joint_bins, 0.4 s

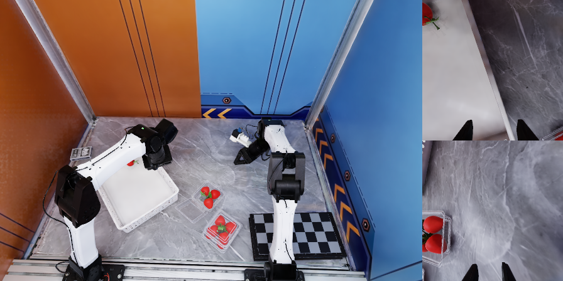R joints 1 134 113 -73 -40 -47, 438 -196 80, -6 63 -77, 72 -51 -47, 23. L joints -31 112 102 -69 -13 -53, 375 122 143, 27 10 -96, 37 -93 1, 42. Camera -141 -108 920, 64 3 -77, 3 -100 -1

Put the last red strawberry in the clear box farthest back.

128 128 128 128 128 128 60 151 121 117 136 128 152 112
